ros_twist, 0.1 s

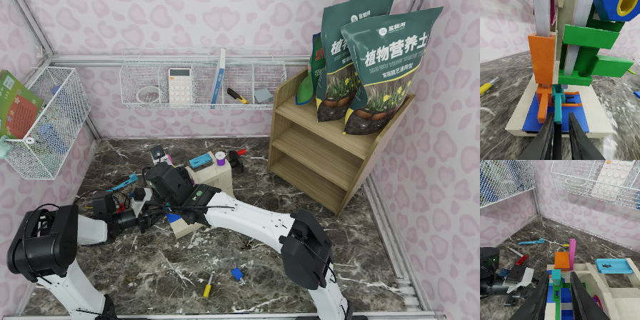R 359 160 245, 79 43 -44, 48 -88 2, 31. L 346 204 69, 45 -86 -25, -87 -48 12, 19. Camera -122 -55 879, 64 0 -77, -1 -100 -1

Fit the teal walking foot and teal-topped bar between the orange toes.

right_twist: {linear: {x: 0.003, y: 0.005, z: 0.008}, angular: {x: 0.00, y: 0.00, z: 0.00}}
right_gripper: {position: 0.030}
left_twist: {linear: {x: 0.000, y: 0.000, z: 0.000}, angular: {x: 0.00, y: 0.00, z: 0.00}}
left_gripper: {position: 0.019}
